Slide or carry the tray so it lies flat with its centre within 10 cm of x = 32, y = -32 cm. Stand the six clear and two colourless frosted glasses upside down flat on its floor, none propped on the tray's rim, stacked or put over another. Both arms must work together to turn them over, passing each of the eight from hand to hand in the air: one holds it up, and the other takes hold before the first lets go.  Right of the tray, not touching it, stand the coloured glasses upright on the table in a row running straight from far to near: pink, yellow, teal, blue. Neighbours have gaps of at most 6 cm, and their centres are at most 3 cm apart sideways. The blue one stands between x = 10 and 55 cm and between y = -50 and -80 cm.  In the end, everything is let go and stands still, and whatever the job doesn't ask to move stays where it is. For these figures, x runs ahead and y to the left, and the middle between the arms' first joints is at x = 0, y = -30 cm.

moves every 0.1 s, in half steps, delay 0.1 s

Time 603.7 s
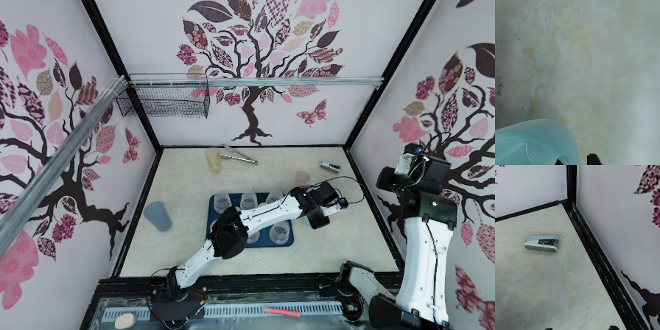C551 R613636350531552579594498465030 L572695336552584514519504402010

R496492499 L501512506
R498496502 L499506504
hold
hold
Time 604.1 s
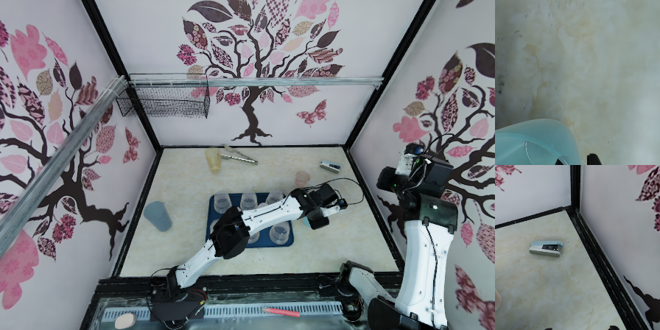C551 R613635350530550581594499466030 L572697337551585515520506402010

L500496500
L500496498
L500494500
L500496500
L500496500
L500496500
L500496500
L500496500
L500496500
L500496500
L500496500
hold
L500496500
L500496500
L502502500
L504508501501500496490
L502512500
L500516500500500498490
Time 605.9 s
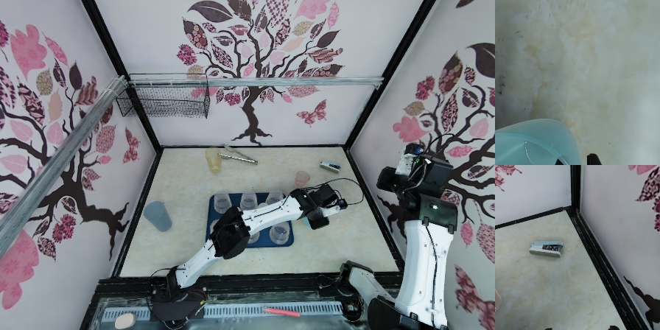C551 R613635350530550581594499466030 L572699337551585515520506402010

L500504500500500498520
L504492501501500496520
L502492500501500496516
L500494500
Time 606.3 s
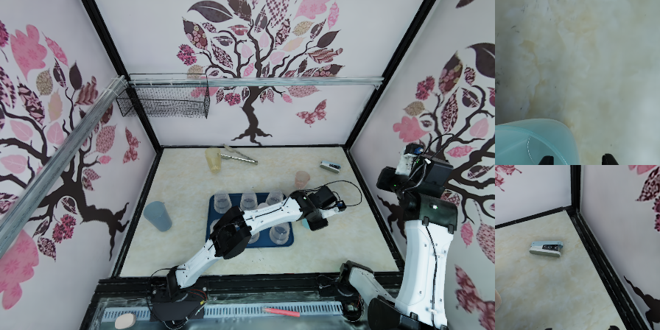C551 R613635350530550581594499466030 L572700337551585515520506402029

L489486496500500502500
L477476491497500505500
L468452489496500507500
L461426490497498505500
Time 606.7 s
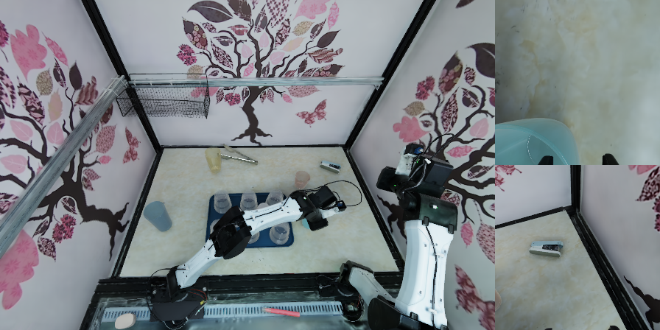C551 R613635350530550581594499466030 L571700337550585515520505402029

L459388499502498498500
L457366509504496491500
L435374525506492489500
L414394541506488489500
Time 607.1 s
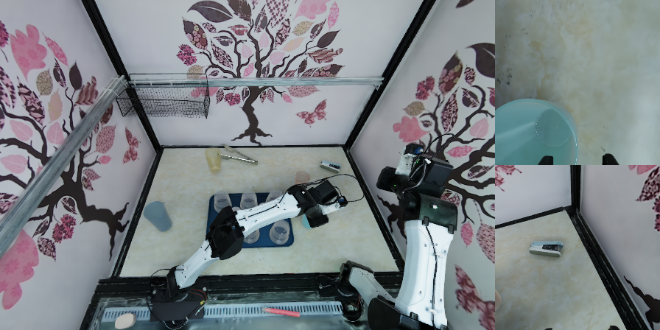C551 R613635350530550581594499466030 L567684337553583516521506402029

L380424556503484495500
L363446565503482497500
L356456571503482495500
L357454574504482493500
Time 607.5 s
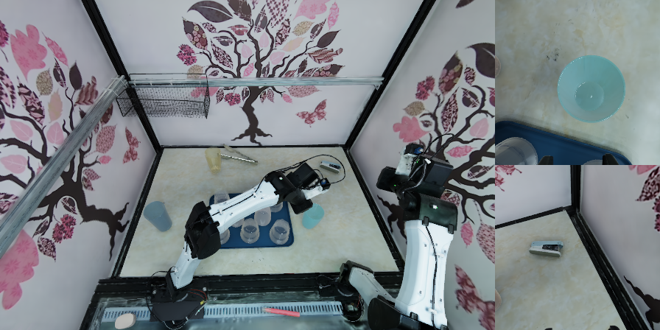C551 R613635350530550581594499466030 L549675345552582523531507405029

L359450574504482489511
L362448573507484487511
L360458572507484487506
L362464573507484487500
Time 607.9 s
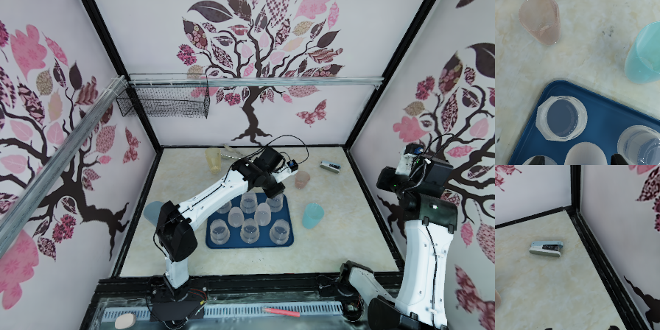C551 R613635350530550581594499466030 L521667361551579534546508412039

L362474573507484487500
L362480573507484487500
L362488573507484487500
L364490573507484487500
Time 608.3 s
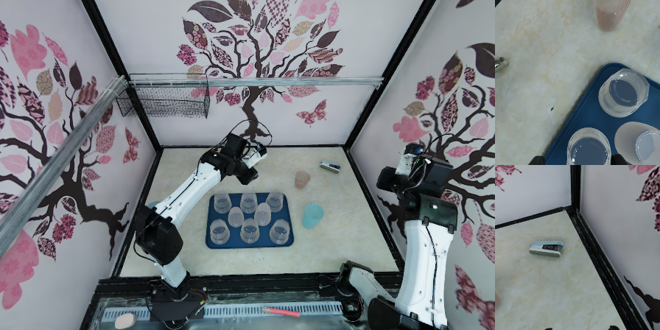C551 R613635350530550581594499466030 L496664375548576544560508420039

L364496571507484487500
L364502571509484488500
L368510570506484489500
L372516573506484489500
